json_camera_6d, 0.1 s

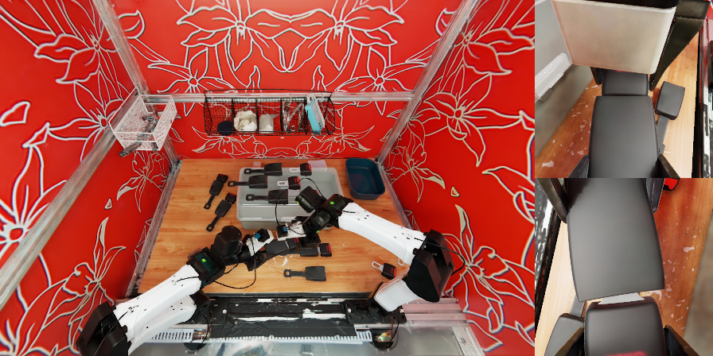R 101 228 776, -42 64 64, -23 -76 61, 54. L 9 248 751, 84 5 54, 36 70 -62, 48. Camera 887, 0 -65 -76
{"right": {"position": [0.101, 0.228, 0.776], "rotation": [-0.879, -0.105, -0.465, -0.231, -0.760, 0.608], "gripper": 0.054}, "left": {"position": [0.009, 0.248, 0.751], "rotation": [0.414, -0.711, -0.568, 0.357, 0.701, -0.617], "gripper": 0.048}}

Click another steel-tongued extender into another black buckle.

{"right": {"position": [0.106, 0.224, 0.776], "rotation": [-0.854, -0.116, -0.508, -0.255, -0.757, 0.601], "gripper": 0.013}, "left": {"position": [0.010, 0.245, 0.748], "rotation": [0.401, -0.704, -0.586, 0.348, 0.709, -0.614], "gripper": 0.004}}
